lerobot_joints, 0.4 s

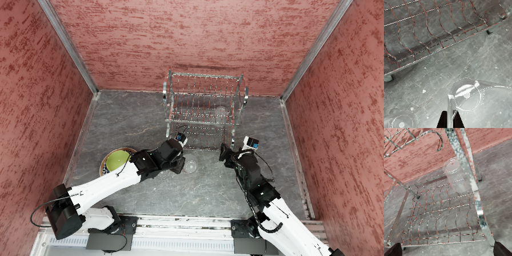R joints 32 46 32 -10 19 37, 285 -190 216, 91 18 -38, 0 -90 -43, 87. L joints -51 80 63 -35 -4 -23, 246 23 175, 44 -42 -79, -49 -85 18, 5. Camera -81 -11 991, 51 -1 -86, 3 -100 3
{"right_j1.pos": 32.3, "right_j2.pos": 46.1, "right_j3.pos": 31.8, "right_j4.pos": -9.8, "right_j5.pos": 18.6, "right_j6.pos": 37.4, "right_grip.pos": 93, "left_j1.pos": -50.5, "left_j2.pos": 80.3, "left_j3.pos": 63.1, "left_j4.pos": -35.3, "left_j5.pos": -4.5, "left_j6.pos": -22.7, "left_grip.pos": 6}

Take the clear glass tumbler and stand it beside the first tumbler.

{"right_j1.pos": 35.6, "right_j2.pos": 43.3, "right_j3.pos": 21.7, "right_j4.pos": 3.5, "right_j5.pos": 29.7, "right_j6.pos": 9.7, "right_grip.pos": 92, "left_j1.pos": -50.4, "left_j2.pos": 93.8, "left_j3.pos": 65.6, "left_j4.pos": -35.2, "left_j5.pos": -7.2, "left_j6.pos": -29.0, "left_grip.pos": 0}
